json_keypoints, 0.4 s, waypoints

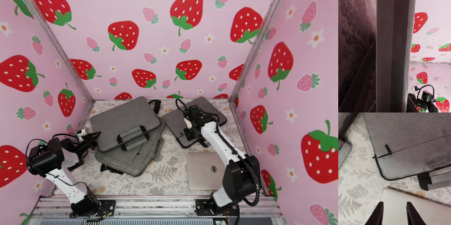R 327 -199 150, 29 9 -95, 31 -95 1, 35. L 381 362 88, 77 -63 -6, 4 -4 100, 23. Camera -92 -88 879, 63 1 -78, 0 -100 -2
{"right": {"points": [292.4, -209.9, 264.1, 318.1, -173.0, 149.5, 335.4, -225.3, 149.8]}, "left": {"points": [288.2, 437.7, 95.6, 381.9, 361.0, 110.1, 380.0, 362.8, 66.7]}}

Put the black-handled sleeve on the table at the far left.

{"right": {"points": [292.2, -209.9, 264.1, 317.9, -172.6, 149.5, 335.6, -225.7, 149.8]}, "left": {"points": [267.3, 433.8, 109.4, 378.0, 386.5, 110.3, 376.7, 387.4, 90.4]}}
